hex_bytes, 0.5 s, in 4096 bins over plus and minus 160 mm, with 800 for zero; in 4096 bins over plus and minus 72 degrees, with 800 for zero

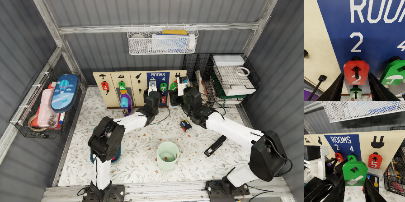R 102 621 546, -37 29 88, 93 19 33, 35. L -7 686 620, -1 18 98, 100 2 1, 50. Camera 900, -1 79 61, 100 2 0

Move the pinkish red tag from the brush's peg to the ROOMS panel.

800800800800800800FFF8067FE7E6800800800711
